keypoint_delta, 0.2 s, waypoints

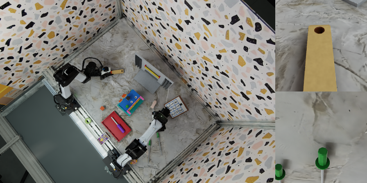R 146 1431 -64, 7 91 -41, 98 1 18, 35. L -204 1490 387, 90 42 12, 13 1 -99, 26. Camera 1508, 0 99 16, 100 0 0

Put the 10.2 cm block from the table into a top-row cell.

R500500500495500499504500501 L499496499495501523502502473
